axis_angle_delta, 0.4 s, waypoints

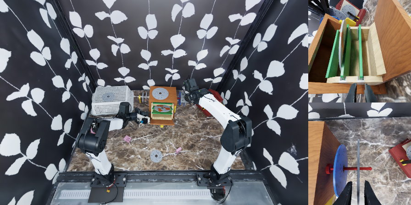R 459 -178 208, 64 -4 -77, -6 -100 0, 21. L 381 88 125, 38 -86 -33, -59 5 -81, 13. Camera -122 56 856, 64 -1 -77, -1 -100 1

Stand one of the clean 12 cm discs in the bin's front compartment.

right position: -0.1 -0.1 0.1; rotation: 0.65 -0.36 0.67 0.7; gripper: 0.0
left gripper: 1.3
